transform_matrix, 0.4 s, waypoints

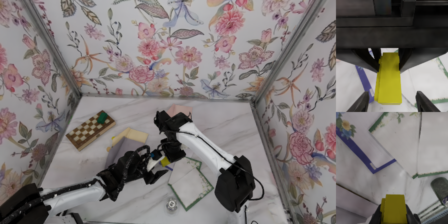R 281 -42 135, -7 8 -99, -86 -51 2, 27. L 253 -4 123, 45 -77 -46, -86 -51 1, 64. Camera -41 -37 861, 62 2 -78, 5 -100 1
right matrix: 0.501 -0.863 -0.067 0.281 -0.859 -0.505 0.080 -0.042 -0.103 0.018 -0.995 0.135; gripper: 0.027
left matrix: 0.242 -0.859 0.451 0.253 -0.391 -0.512 -0.765 -0.004 0.888 0.009 -0.460 0.123; gripper: 0.064

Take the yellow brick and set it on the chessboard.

right matrix: 0.502 -0.862 -0.067 0.281 -0.859 -0.507 0.080 -0.042 -0.103 0.017 -0.995 0.135; gripper: 0.015
left matrix: 0.228 -0.859 0.457 0.261 -0.375 -0.511 -0.773 -0.011 0.898 0.005 -0.439 0.132
